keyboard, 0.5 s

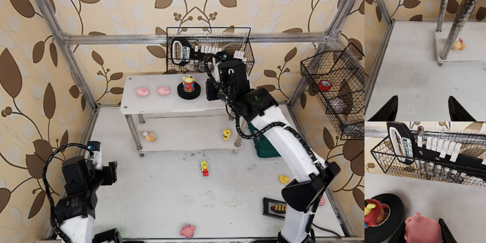R 103 482 581, -22 42 88, 97 3 23, 38. L -288 667 360, -1 59 81, 100 0 1, 65. Camera 882, -1 77 64, 100 2 0

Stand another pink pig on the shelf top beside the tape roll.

R> w1 x3
